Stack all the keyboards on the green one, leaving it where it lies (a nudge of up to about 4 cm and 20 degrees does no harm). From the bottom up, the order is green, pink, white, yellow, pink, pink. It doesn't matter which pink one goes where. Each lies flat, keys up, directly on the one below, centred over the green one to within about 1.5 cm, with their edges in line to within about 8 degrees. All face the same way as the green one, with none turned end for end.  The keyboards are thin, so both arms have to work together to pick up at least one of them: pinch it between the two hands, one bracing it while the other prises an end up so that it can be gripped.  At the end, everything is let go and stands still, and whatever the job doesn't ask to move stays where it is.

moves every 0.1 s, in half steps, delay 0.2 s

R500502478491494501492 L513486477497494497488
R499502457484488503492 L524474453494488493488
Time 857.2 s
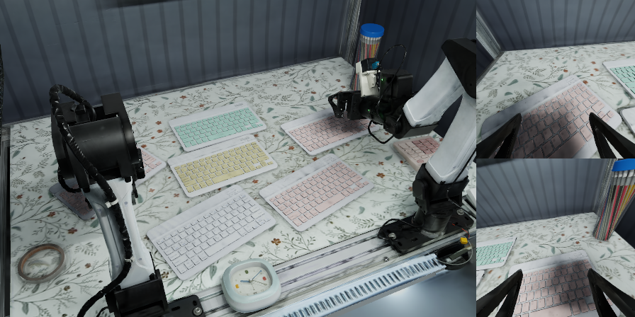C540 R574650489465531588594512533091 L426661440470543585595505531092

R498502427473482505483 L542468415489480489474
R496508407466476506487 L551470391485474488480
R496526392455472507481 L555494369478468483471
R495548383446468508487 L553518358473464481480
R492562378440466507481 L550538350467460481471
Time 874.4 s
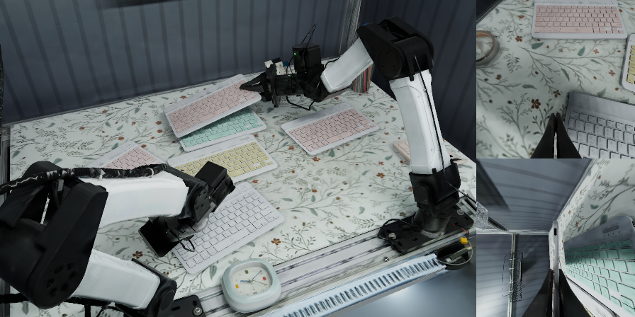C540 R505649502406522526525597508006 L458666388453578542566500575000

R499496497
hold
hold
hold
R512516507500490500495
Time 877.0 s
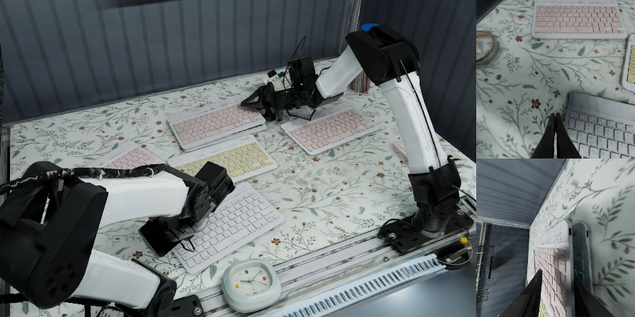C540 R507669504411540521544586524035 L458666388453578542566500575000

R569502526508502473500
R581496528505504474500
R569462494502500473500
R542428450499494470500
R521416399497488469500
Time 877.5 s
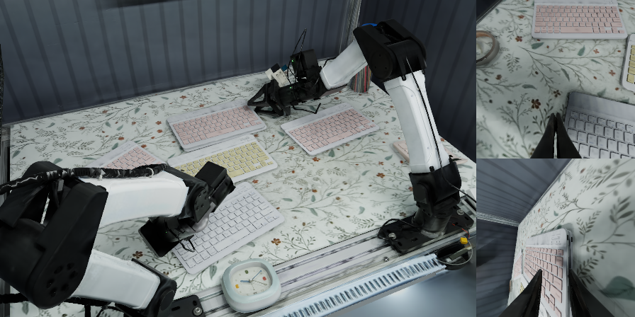C540 R517669508417549524555578530035 L458666388453578542566500575000

R508434360494484466500
R511482333486484463500
R517518329481486459500
R524534332482488457500
R527528337486490458500
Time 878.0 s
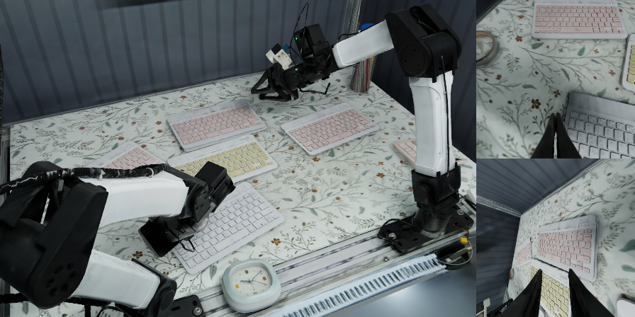C540 R514651484421559516560569540035 L458666388453578542566500575000

R528526340489490460500
R529526342489490460500
R530536345490492458505 L511504483
R534544346488494457505 L519510467500502500500
R538556348488494457500 L518522462500502500500
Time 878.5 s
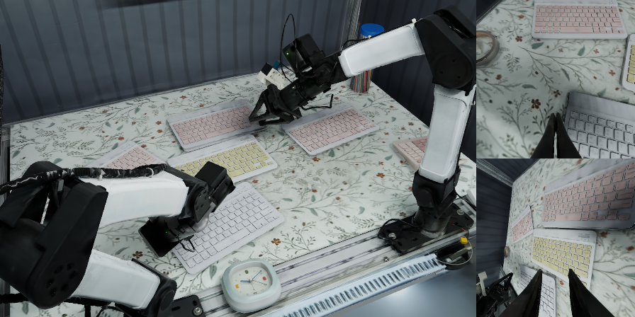C540 R512650453430571506564559548039 L460667387454578542567500574000

R540562353490496458500 L507532464500498500500
R540576363493498457500 L498536478502494501500
R541586372495498457500 L497534490502492501500
R544594412496502460500 L502528501505492498500
R543596448498504465500 L505524508508494496500
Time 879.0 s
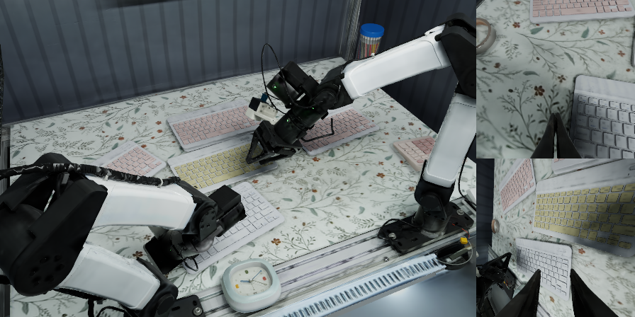C540 R511658425441581496566551555040 L461673381453578541569504572000

R540586485500508472500 L507516509508496495500
R537576499500508477500 L507508509508498496500
R533560502500508483500 L507508505505498493500
R530552500501506485500 L507508503502496494500
R530544499499506485500 L508508501502496494500
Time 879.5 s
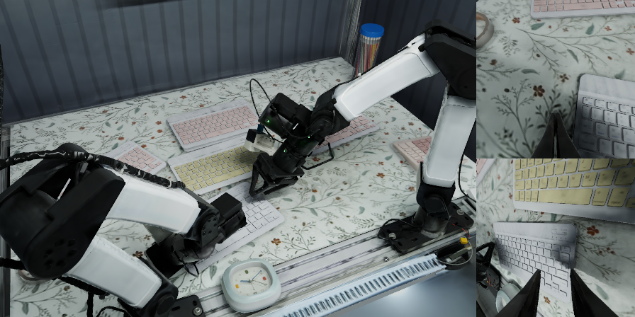C540 R513670419448585495570546555040 L461675382452577543569503573000

R532536499500504483500 L508508501502498494500
R533530497500504483500 L508506501502498494500
R535528498500504483500 L506506500500498494500
R536528496500504483500 L505508498
R536530496498504482500 L505508498
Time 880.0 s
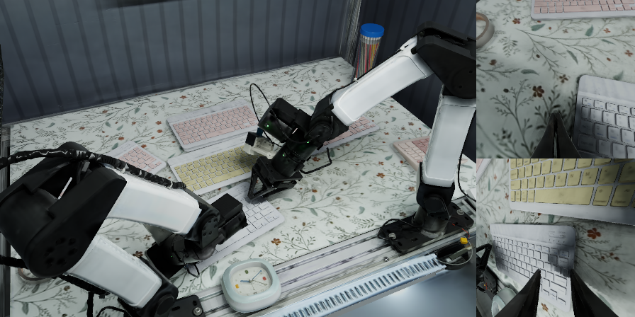C540 R512671419447585496570546555040 L461675382452576543568502573000

R534528496498504482500 L505508498
R532526495497504484500 L505508498
R532524495497502484500 L507508498
R526520493497500486500 L507508498
R515512495498500493500 L507508498
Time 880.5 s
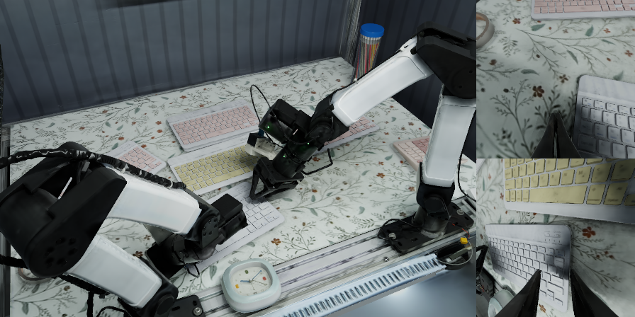C540 R515673419451587497573543554040 L461675382452576543568502573000

R512510496498500493500 L505508498
R512510496498500493500 L505508498
R513510494498500493500 L507508498
R512510496498500493500 L507508498
R512510496498500493500 L507508498
R512510496498500493500 L507508498
R512510496498500493500 L507508498
R513510494498500493500 L507508498
R512510496498500493500 L505508498
R507508492498500493500 L512506502
R502504488496500492500 L519504507
R497504484496498492500 L524504509
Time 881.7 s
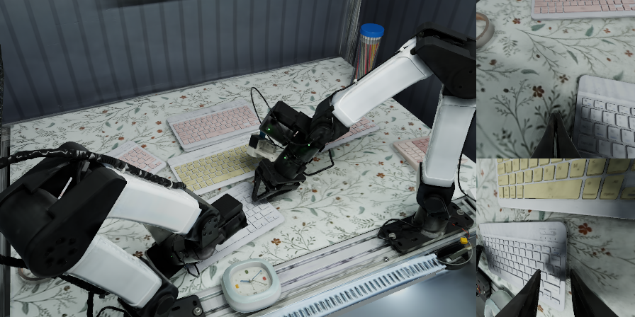C540 R515673419451587498573542554040 L461675382452576543568502573000

R490504481496498494500 L530502516500500494500
R487504478495498496500 L534500517501500492500
R481504476494496498500 L538502518502498490500
R479492475485496511500 L535502515502498488500
R479480477476496523500 L531502514500498487500
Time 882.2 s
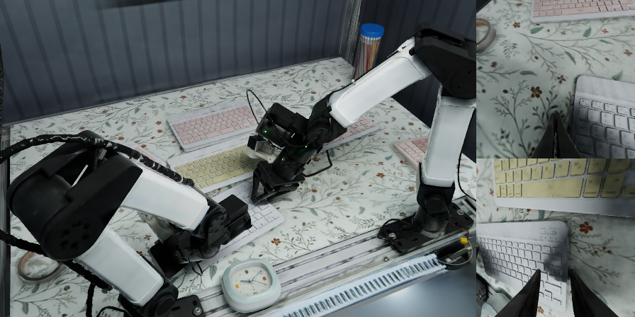C540 R514673418454589500575539554040 L462675384449574543568505573000

R475468476470496534500 L526502510501498485500
R470458472465494542500 L524502509500500487500
R465450468464492546500 L524502509500500487500
R461440466464492551500 L524502509500500487500
R461432473464492555500 L522502508500500487500
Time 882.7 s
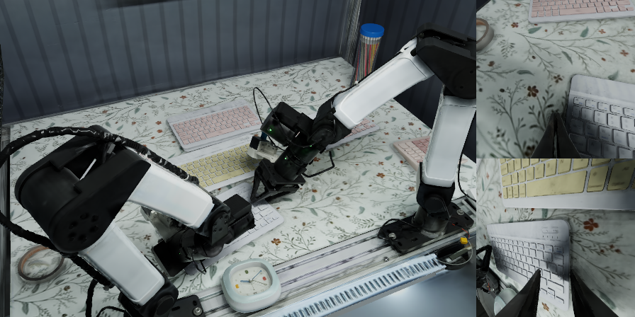C540 R514673417445583491571552547040 L463675384449575543568505573000

R461424473465490560500 L522502508500500487500
R459414472464486563500 L521502508500500489500
R459406472465484566500 L521502508502500490500
R457398471468482569500 L521502508502500490500
R453388472470482574500 L518502509502500490500
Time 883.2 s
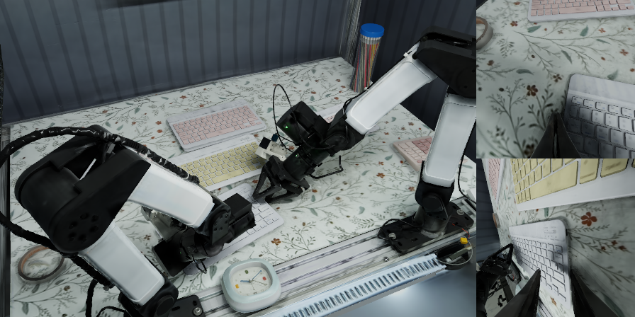C540 R515672417431570482563571532040 L463675384449575542568505573000

R450384475471482577492 L518502509503500491500
R446380478474480582492 L518502509503500491500
R444384477483476575491 L518502509503500491500
R444382477494474568495 L517502511503500491500
R449384483504474559500 L517502511503500491500
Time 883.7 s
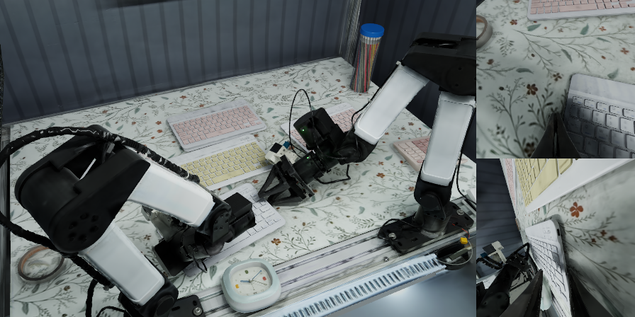C540 R516671416418552475551585512031 L463675384449576541568505573000

R462406488508480546500 L517502511505500491500
R471426491508484535500 L515502510505500493500
R474436495510488531500 L514502509505500493500
R477448498509488527472 L514502509505500493500
R482462502510490525472 L512502509505500493500
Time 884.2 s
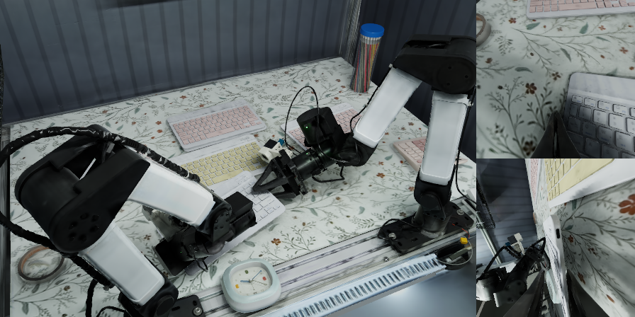C540 R512663413413538468535593512020 L464675384450577541568504574000

R485472505508494520489 L502500501505500493500
R498504506499502502495 L491500495505500493500
R496494505500502500495 L480486486504500495500
R499484504500502500495 L469472480
R499452504 L443460476
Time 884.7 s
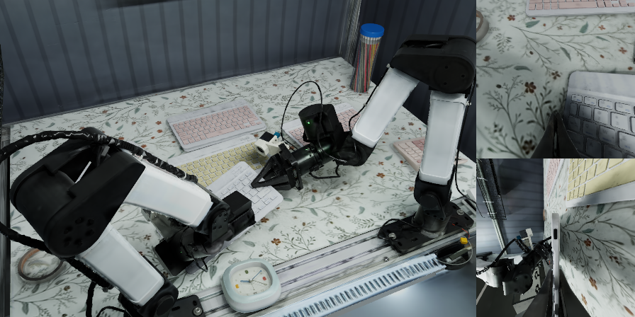C540 R510659413411530466525595518006 L464675384454578542567499574000

R497420503 L411454471497502514500
R496426505 L404468464490502526500
R491440507504502506495 L418490457480508535500
R492470510504502506495 L440508454475510540500
R493480508502502505495 L447510459478506537500
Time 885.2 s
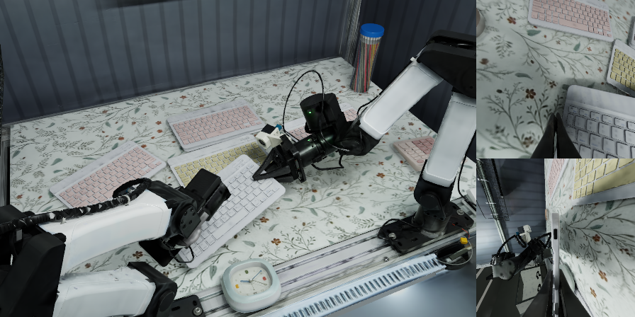C540 R511652413412532465528595515006 L461666385465580550565482574000

R490474509505502508495 L448508461482502532500
R488470510507502511495 L449506466484500530500
R488470510508502512495 L455502471488500527500
R488470508507500511495 L463496480493498523500
R491474507507500511495 L471494487497498518500
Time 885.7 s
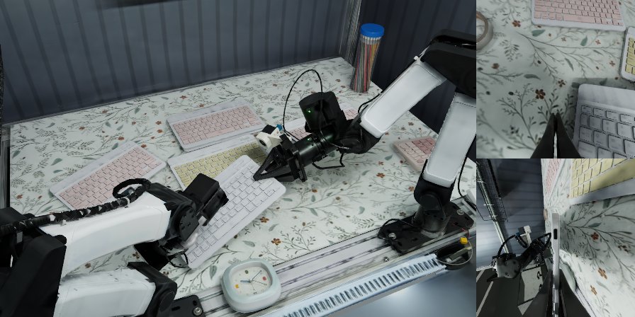C540 R510652413412533466530594514006 L458668382460580545568494573000

R494478504505500508495 L479494492498498512500
R497486503504500506495 L489496496500498506500
R499494502 L496498500
hold
hold
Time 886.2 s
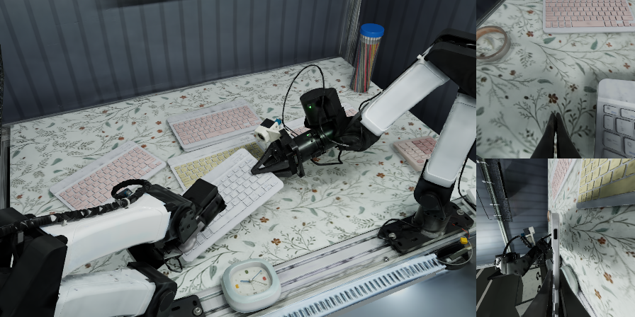C540 R509649414411530467526595517006 L454668380454578543568500573000

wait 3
L504500501
L504500501
L504500501
L504500501
R500480513 L504500501
R498458527500502500495
R497446561497504501495
R499444587497504501495
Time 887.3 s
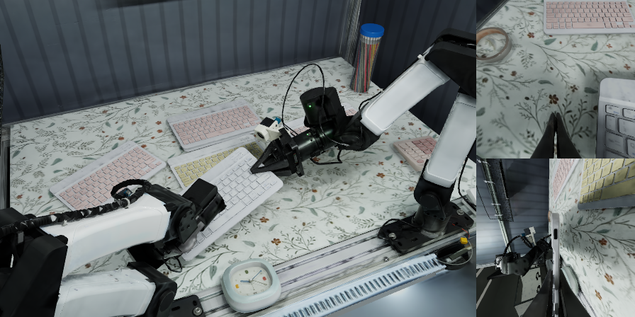C540 R508645417410529468525595518006 L454668380454577543568499573000

R502466603494504498495
R505488602490502492495
R504512598487498489495 L496478522500508500500
R504520598485498488495 L490456545500516500500
R503520599485496490495 L484452584501524498500
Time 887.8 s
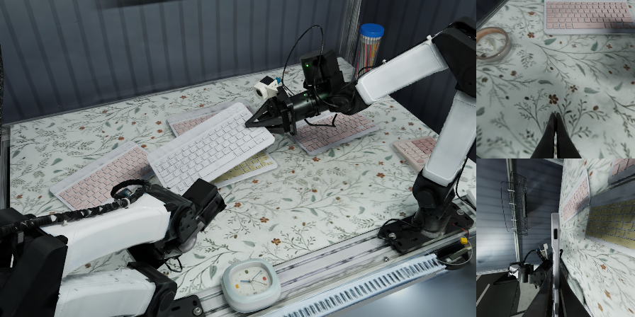C540 R506634442406526476522596519006 L453667381453578542567500574000

R503518599486498493495 L487458615500534500500
R503522599485498494495 L491472633499542502500
R504526598485498494495 L495480645500548500500
R502530597484498496495 L497476657507550498500
R502532599482498496495 L494470664514548497500
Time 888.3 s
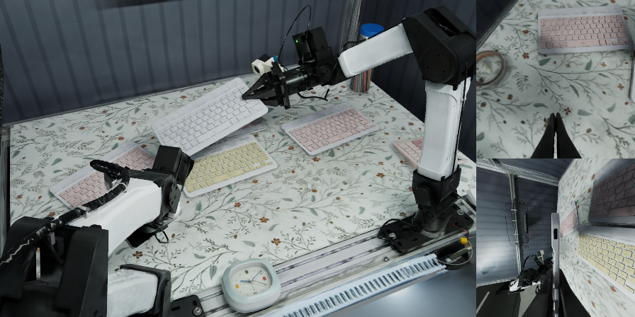C540 R505633466405526481523596518006 L447664395456580541572504569000

R502536597482498496495 L493468666518546498500
R502540599482498496495 L492470666520544499500
R503552595482498497495 L493476645517538500500
R504562593480498497495 L493480621517532500500
R505574566478498496495 L499480583517524500500
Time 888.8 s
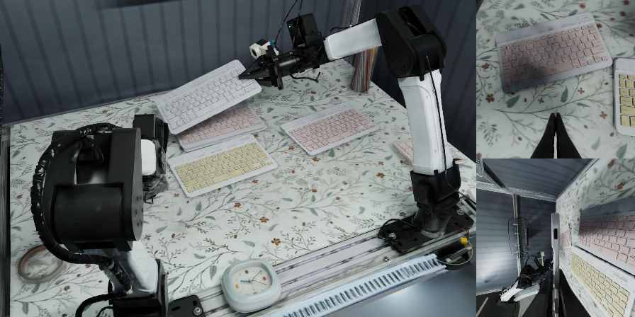C540 R504635492404525485522596518006 L443665420467582547585503553000

R504578540478498496495 L501478554515518501500
R506562507480496497495 L502478535513512500500
R503540491482494497495 L501478530511508500500
R501520485485492499495 L500480528511506500500
R501514485487492500495 L498480527511506500500
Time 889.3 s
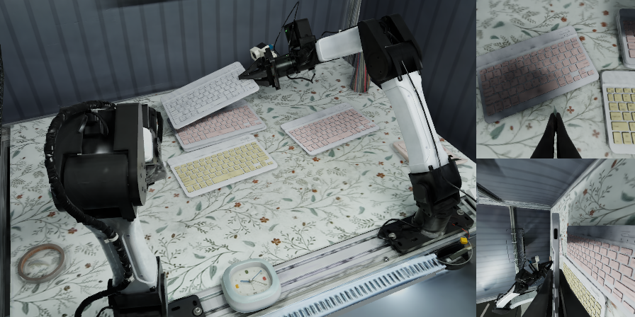C540 R504645503404526487524596514006 L443665427472581552589502546000

R501516485485494499495 L498484523508504501500
R502522484484494498495 L499490515506502500500
R502524484484494498495 L502494507
R502522488488496498495
R503514493492498499495
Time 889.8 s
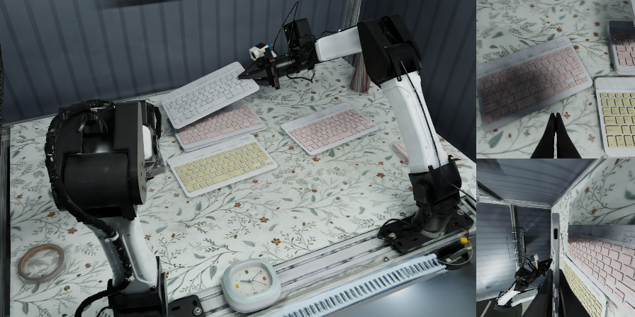C540 R504646502405525484523597512006 L443662430473578556590500544000

R501502496
R501496498
hold
hold
hold
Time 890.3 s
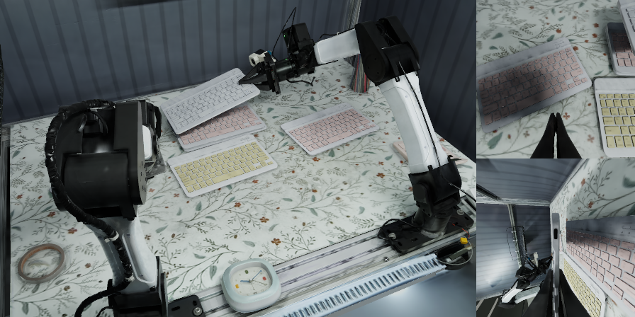C540 R504647501405525482523597509006 L443662430473578556590500544000

R518512504503498503495
R535526509505494504495
R533546508505494504495
R523564507
R509564499
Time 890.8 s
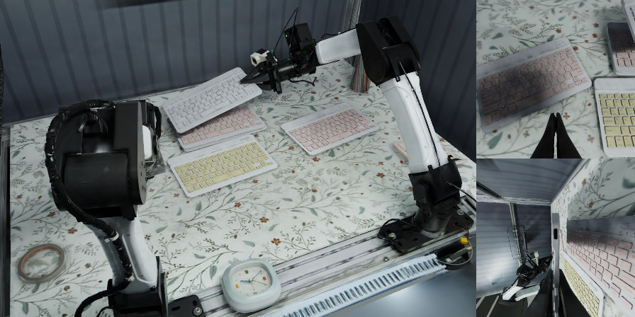C540 R507648502405523481521597511006 L443662430473578556590500544000

R502552494
R498536493506498502495
R498524495506498502495
R497518497506498502495
R497516497
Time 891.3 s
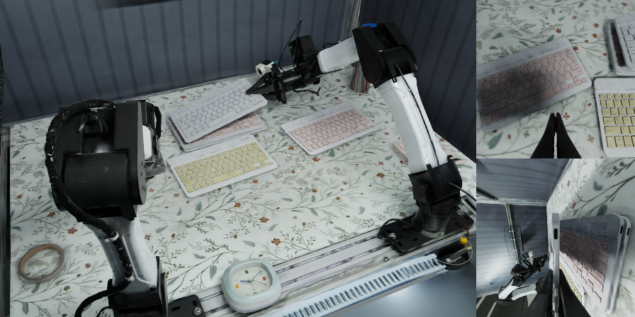C540 R509657503405524481522597510006 L443662430473578556590500544000

R497516497
R498516495
R498518493504498495514
R498518493506498489513
R498528493511498476522
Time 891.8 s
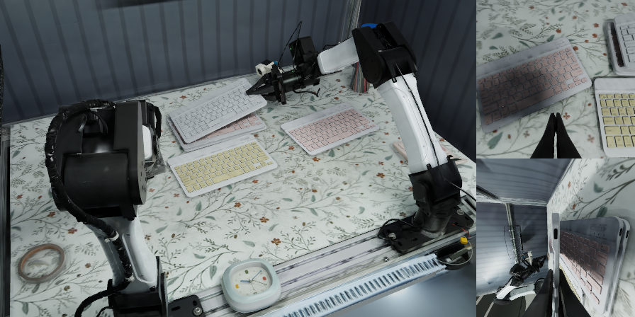C540 R509657503404523482521597512008 L443662430473578556590500544000

R497536497515500465512
R496552499519500454512
R502574494520502448506
R513584494518502445500
R521588495515502444500
